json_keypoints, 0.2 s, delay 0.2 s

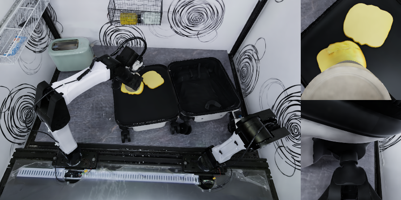R 232 -491 36, 89 4 -45, 23 -91 36, 42. L 351 53 183, 40 -20 -89, -50 -86 -3, 78. Camera -176 -43 894, 51 0 -86, 3 -100 2
{"right": {"points": [125.5, -496.5, 90.8, 225.2, -463.1, 25.1, 239.2, -519.6, 47.3]}, "left": {"points": [303.2, 77.4, 290.3, 326.6, 10.6, 181.8, 375.5, 95.0, 184.3]}}

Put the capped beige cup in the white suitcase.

{"right": {"points": [123.8, -492.6, 88.9, 223.9, -460.0, 24.8, 237.1, -511.1, 44.0]}, "left": {"points": [245.0, 40.2, 314.1, 284.2, -25.6, 210.9, 322.5, 57.9, 213.2]}}
